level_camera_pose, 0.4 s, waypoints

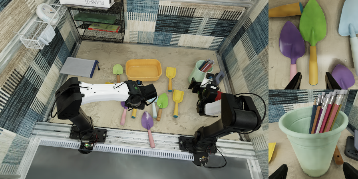R 431 750 514, 20 25 95, 98 0 -21, 92. L 21 753 352, 4 95 30, 98 1 -18, 41. Camera 845, 2 86 51, 100 -2 0
R608687378520525595598500479092 L505688338504595530598501482041

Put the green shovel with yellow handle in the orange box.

L505707337504595530599501483040
